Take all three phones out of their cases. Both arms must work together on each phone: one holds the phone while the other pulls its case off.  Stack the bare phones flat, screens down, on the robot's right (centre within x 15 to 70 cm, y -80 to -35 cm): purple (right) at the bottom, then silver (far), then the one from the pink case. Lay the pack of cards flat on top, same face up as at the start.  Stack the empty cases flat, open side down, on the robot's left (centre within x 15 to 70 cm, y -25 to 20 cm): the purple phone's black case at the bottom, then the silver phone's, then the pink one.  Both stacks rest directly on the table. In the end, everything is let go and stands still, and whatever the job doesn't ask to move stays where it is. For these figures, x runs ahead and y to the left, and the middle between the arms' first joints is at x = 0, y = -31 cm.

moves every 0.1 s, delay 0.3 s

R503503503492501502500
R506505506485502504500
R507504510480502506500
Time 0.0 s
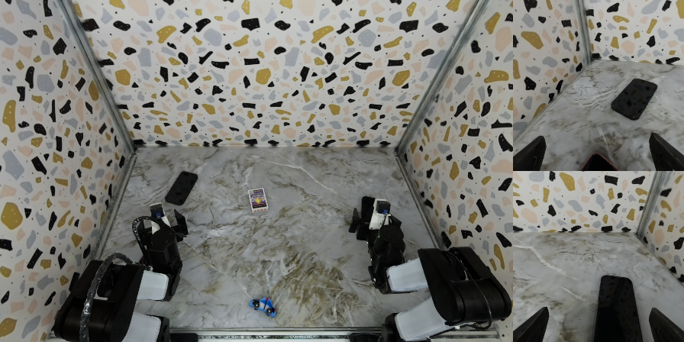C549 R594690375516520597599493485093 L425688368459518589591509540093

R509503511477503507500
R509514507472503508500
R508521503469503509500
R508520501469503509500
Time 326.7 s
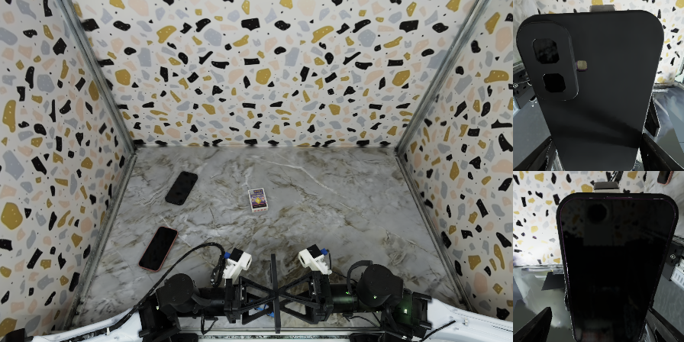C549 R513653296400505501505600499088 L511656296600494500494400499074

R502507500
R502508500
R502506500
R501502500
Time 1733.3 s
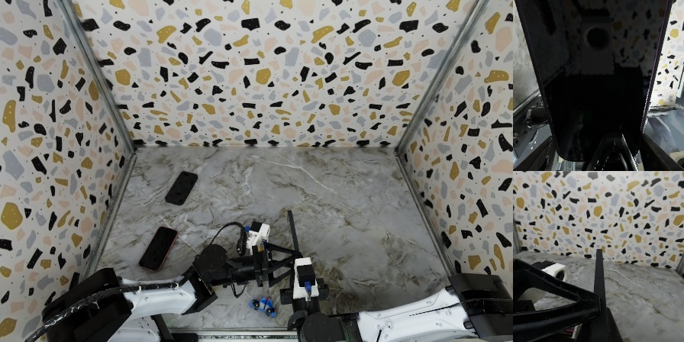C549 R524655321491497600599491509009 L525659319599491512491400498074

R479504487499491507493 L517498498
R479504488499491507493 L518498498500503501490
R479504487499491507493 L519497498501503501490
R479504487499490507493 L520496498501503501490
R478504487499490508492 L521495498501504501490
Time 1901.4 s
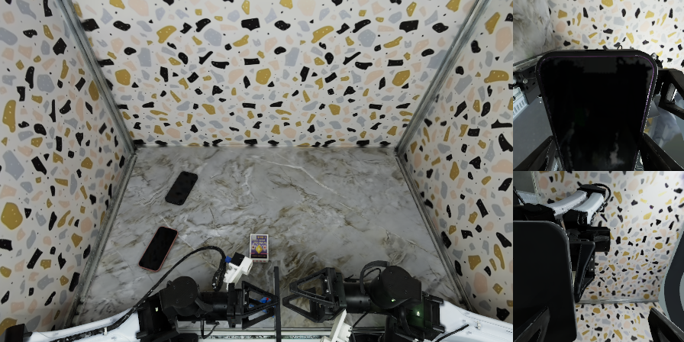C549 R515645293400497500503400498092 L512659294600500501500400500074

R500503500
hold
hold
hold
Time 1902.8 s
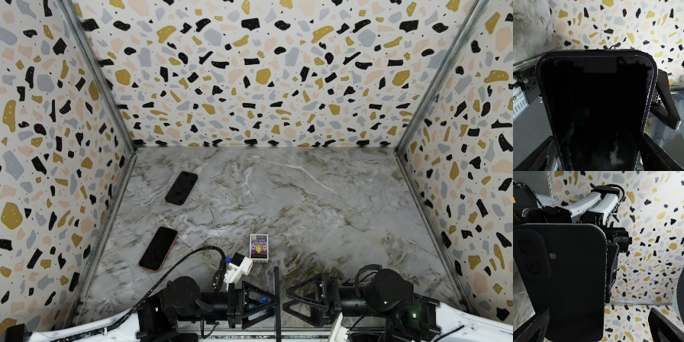C549 R515653292400504499496400501092 L512659294600501501501400500074

R499502497501501504500
R499498499501501504500
R499497499501502504500
R498498498501501504500
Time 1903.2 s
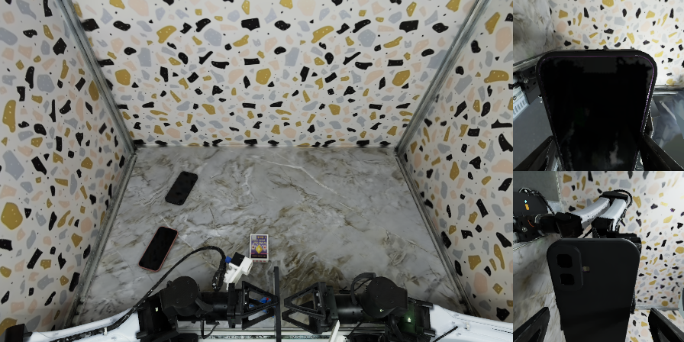C549 R515659290400505498495400501092 L512659294600501501501400500074

R498501497501501503500
R499502498
R499499498501501503500
R499497500501501503500
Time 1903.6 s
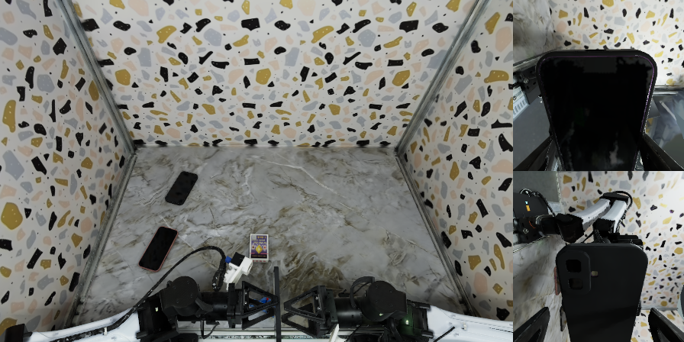C549 R515661289400504498496400501092 L512659294600501501501400500074

R499494501501501503500
R499494501501501503500
R499495501
R499495501
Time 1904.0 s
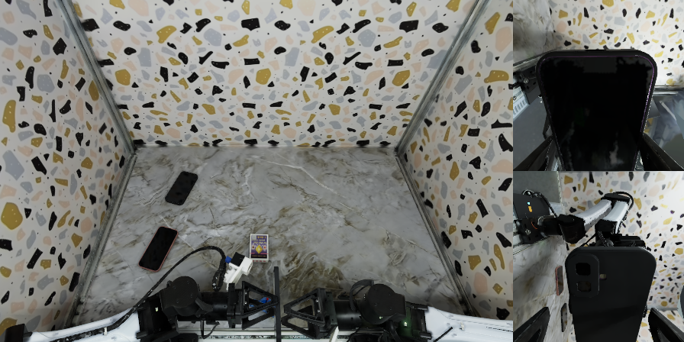C549 R515662288400504498496400501092 L512659294600501501501400500074

R499496500
R499498500
hold
hold
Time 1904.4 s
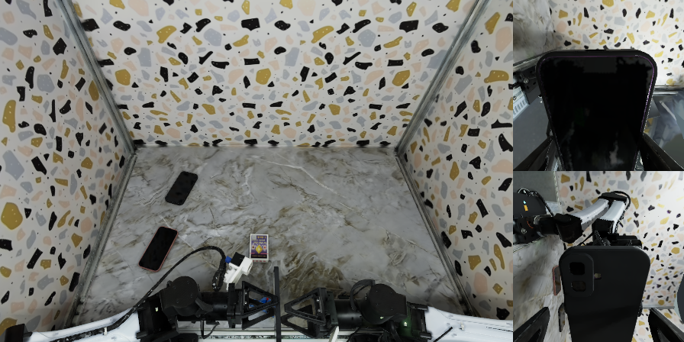C549 R515661288400502498498400500092 L512659294600501501501400500074

hold
hold
L499500502
L499500504
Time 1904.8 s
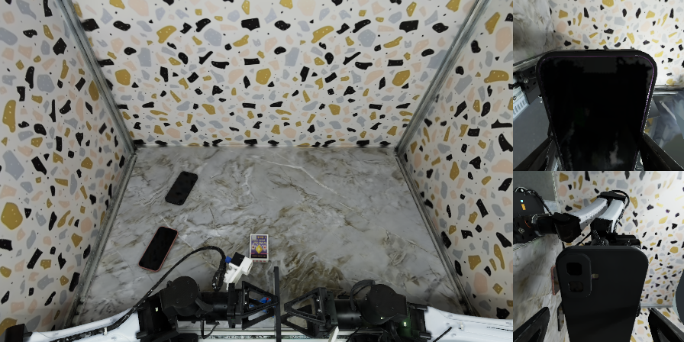C549 R515661288400501499499400500092 L512659294600501501501400500074

L499500503
hold
hold
hold
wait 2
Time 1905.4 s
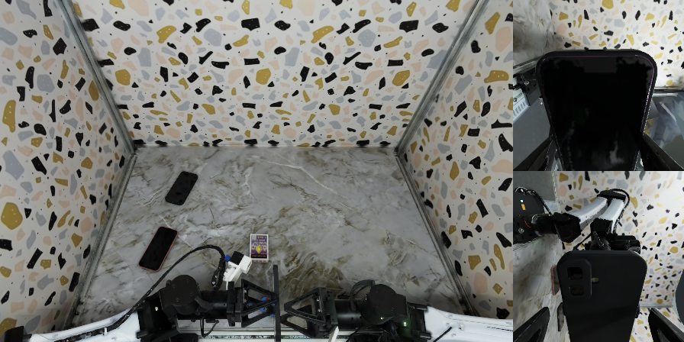C549 R515661288400501499499400500092 L511659295600501501501400501074

hold
hold
R500500507
R500500514
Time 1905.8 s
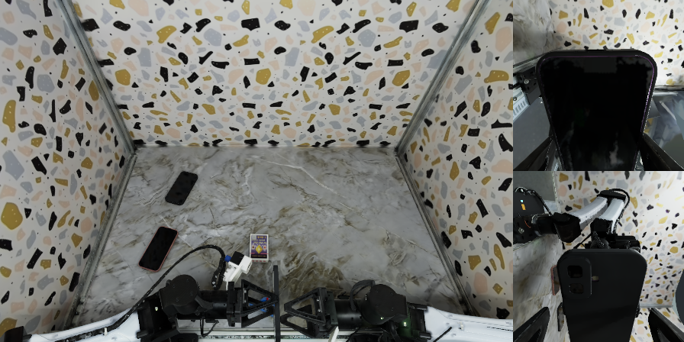C549 R515661288400501499499400500092 L511659295600501501501400501074

R500499518
R500497515
R500494508500496502500
R500492501501496503500
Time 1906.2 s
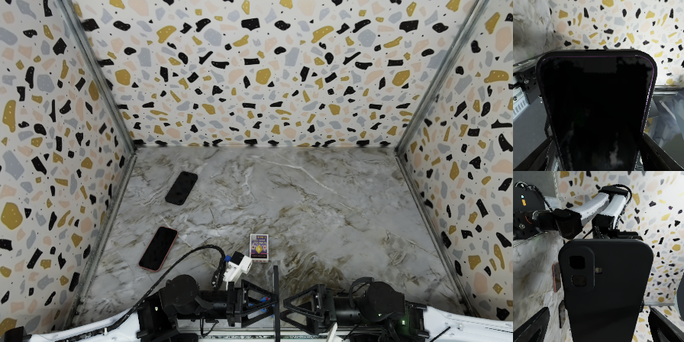C549 R515662292400503501497400500092 L511659295600501500501400501074

R500491501501496503500
R500491503501497502500
R500492507501498502500
R500492507
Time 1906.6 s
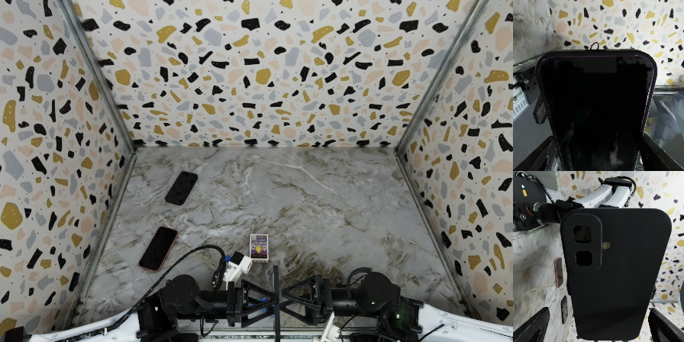C549 R515663296400503501497400501092 L511659295600501500501400501074

R500490506501497502500
R500489503501497503500
R499488500501497503500
R499487498501498503500
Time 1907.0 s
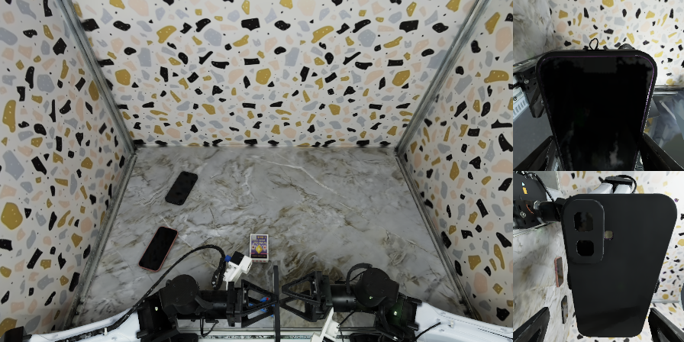C549 R515663298400504501496400501092 L511659295600501500501400501074

R500487499501498503500
R500488499501499503500
R500488499501499503500
R500488500501499503500
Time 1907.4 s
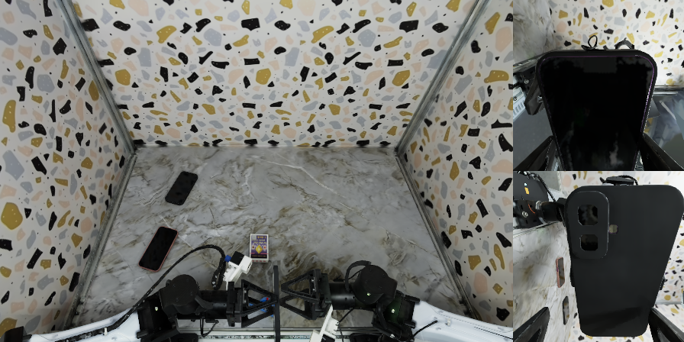C549 R515664299400505500495400502092 L511659295600501500501400501074

R500490500
R500493501
R500498500
hold
